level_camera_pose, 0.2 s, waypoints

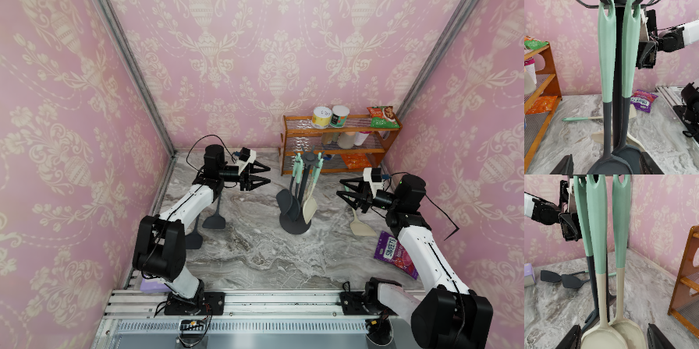R 258 582 412, -91 5 42, 42 1 91, 49. L 13 579 465, 100 5 0, 0 1 -100, 50. Camera 877, 0 78 63, 100 1 0
R565645353409505542542501591049 L503645366600505500500501400050

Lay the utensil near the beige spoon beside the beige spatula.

R565645353409505542542501591050 L503646367600506499499498400050
